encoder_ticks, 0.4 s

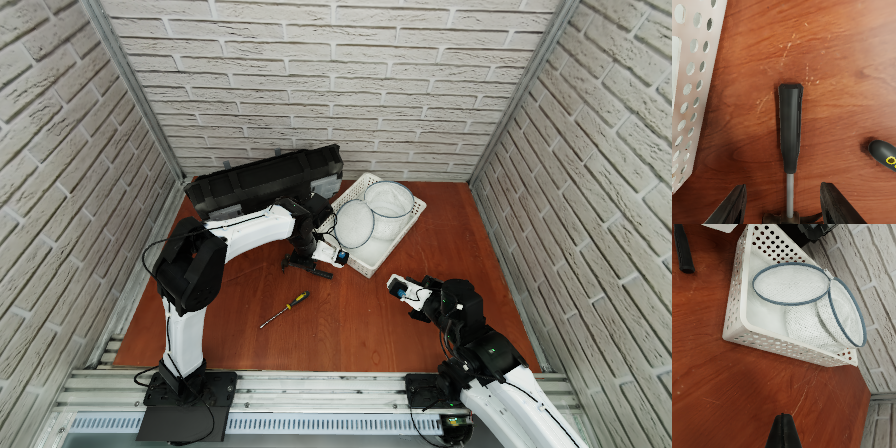R joints 27 20 17 -25 4 -50, 217 -216 162, 83 31 -46, 56 -45 69, 0. L joints -38 115 87 -52 3 69, 322 35 74, 10 -15 -98, -95 29 -14, 49. Camera -118 -12 816, 62 -2 -79, 0 -100 3
2350,2272,2245,1763,2097,1474,0,1615,3354,3039,1458,2081,2830,49

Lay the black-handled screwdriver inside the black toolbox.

2350,2272,2245,1763,2097,1473,0,1623,3370,3056,1432,2105,2834,50
